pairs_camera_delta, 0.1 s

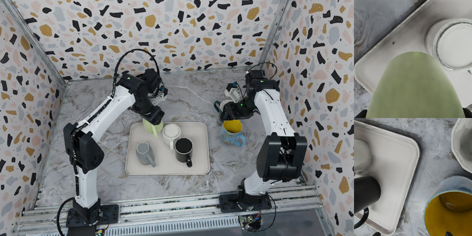R 212 -2 901, -38 37 85, 90 -7 43, 54. L -107 -2 913, 14 42 90, 78 51 -36, 76. Camera 943, -2 -54 -84

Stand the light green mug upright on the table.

R: position x=-61 y=-1 z=-16 rotation rx=-4.7 ry=-15.4 rz=+13.9 grip=+1 | L: position x=-11 y=-12 z=-39 rotation rx=-5.2 ry=+5.7 rz=-6.6 grip=-41
